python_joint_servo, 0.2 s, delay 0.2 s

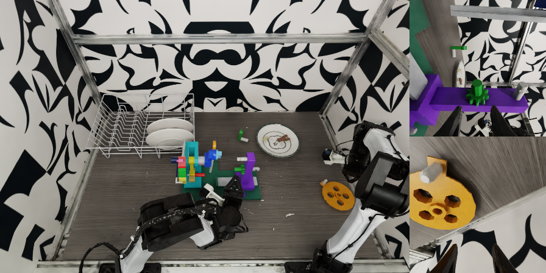R joints -26 115 93 -68 15 -81, 320 -515 89, -12 -23 -97, 81 -58 4, 40. L joints -68 118 43 75 -56 -93, 280 -52 123, 97 -25 -2, 2 0 100, 32. Camera -125 73 887, 63 -2 -78, -1 -100 1
right.servo_j([-0.454, 2.012, 1.620, -1.190, 0.258, -1.419])
right.gripper.move(0.040)
left.servo_j([-1.186, 2.062, 0.746, 1.301, -0.974, -1.615])
left.gripper.move(0.032)

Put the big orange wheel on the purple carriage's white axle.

right.servo_j([-0.429, 1.956, 1.577, -1.197, 0.141, -0.662])
right.gripper.move(0.039)
left.gripper.move(0.033)
